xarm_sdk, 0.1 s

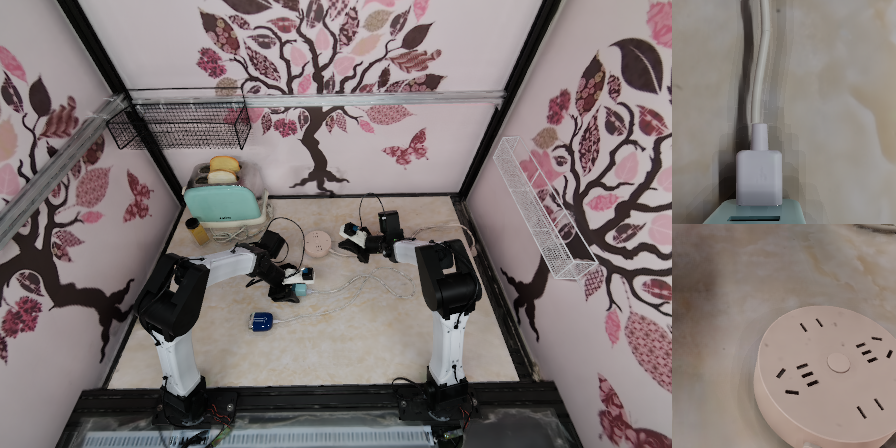R 439 -77 89, 27 87 -40, 96 -23 16, 0. L 312 73 18, -3 -51 -86, -100 6 0, 56. Camera -123 -56 869, 64 0 -77, -2 -100 -1
right.set_servo_cartesian([439.2, -76.5, 88.5, 157.8, -64.2, 97.0])
right.set_gripper_position(0)
left.set_servo_cartesian([312.4, 72.9, 18.2, -179.9, -30.5, -93.5])
left.set_gripper_position(525)

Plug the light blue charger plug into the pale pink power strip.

right.set_servo_cartesian([443.8, -84.0, 84.1, 171.9, -68.2, 85.3])
left.set_servo_cartesian([316.1, 75.0, 26.2, -179.6, -25.5, -93.0])
left.set_gripper_position(532)
